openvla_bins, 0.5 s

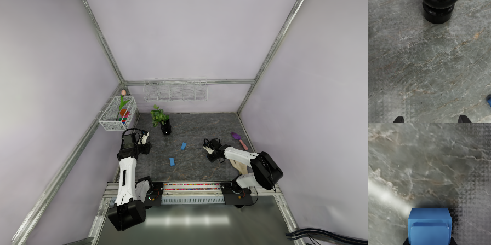R 220 291 896, -13 46 88, 82 -45 36, 31. L -263 166 777, 17 2 99, 97 18 -17, 48. Camera 900, 0 -63 -78

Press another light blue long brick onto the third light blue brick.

87 113 108 128 118 116 46 128 128 128 128 128 128 129
